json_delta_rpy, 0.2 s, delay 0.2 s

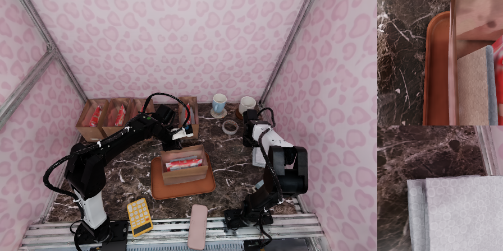R 312 -424 105, 19 -48 -85, -33 -85 41, 0. L 305 -31 158, 5 -51 -86, -100 -8 -1, 32. Camera -137 -26 881, 61 -7 -79, -10 -100 1

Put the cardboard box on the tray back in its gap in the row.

{"left": {"position": {"x": -1.5, "y": -1.3, "z": -7.6}, "rotation": {"roll": 0.1, "pitch": 0.6, "yaw": -0.1}, "grip": 0.30}}
